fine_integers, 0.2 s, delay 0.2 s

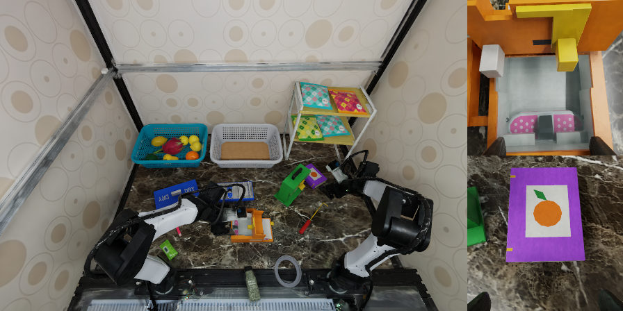R 377 -375 62, 57 30 -77, 50 -87 3, 88. L 193 66 60, -2 -59 -81, -100 3 0, 65. Camera -122 65 875, 64 0 -77, 0 -100 0
37700,-37505,6209,-27250,-7466,-9998,8820,19271,6648,6008,18292,-18828,5996,6510

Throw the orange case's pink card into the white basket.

31990,-32357,6655,-25464,-9775,-9414,6465,19064,7083,5625,18435,-18940,5688,6631
